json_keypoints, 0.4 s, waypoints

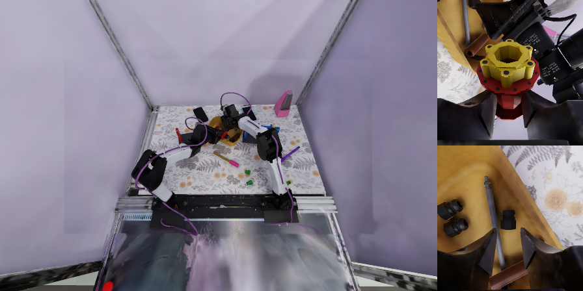R 507 -32 54, 56 27 -78, 45 -89 1, 36. L 375 13 165, 73 -53 -43, 35 -25 90, 34. Camera -174 11 958, 51 2 -86, 1 -100 -2
{"right": {"points": [439.5, -64.5, 147.8, 494.2, -7.0, 53.5, 519.3, -57.1, 54.2]}, "left": {"points": [286.9, 76.1, 217.1, 384.2, 6.0, 189.7, 365.4, 19.7, 141.0]}}

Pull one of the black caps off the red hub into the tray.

{"right": {"points": [440.2, -64.4, 144.3, 494.5, -7.7, 49.3, 519.3, -57.9, 50.1]}, "left": {"points": [287.6, 77.2, 216.8, 378.5, 11.1, 173.6, 371.4, 16.1, 155.6]}}
